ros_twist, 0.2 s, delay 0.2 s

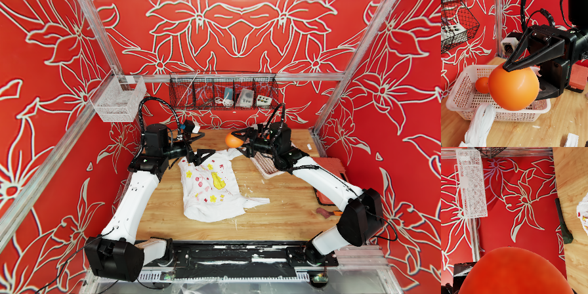R 370 9 327, 44 88 -20, -10 -17 -98, 67. L 319 124 367, 43 -88 -19, -90 -44 3, 92. Camera -126 68 875, 64 1 -77, 0 -100 -1

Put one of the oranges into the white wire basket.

right_twist: {linear: {x: -0.004, y: 0.004, z: 0.004}, angular: {x: 0.01, y: 0.00, z: 0.01}}
right_gripper: {position: 0.055}
left_twist: {linear: {x: 0.086, y: -0.179, z: -0.044}, angular: {x: 0.04, y: -0.02, z: -0.01}}
left_gripper: {position: 0.092}
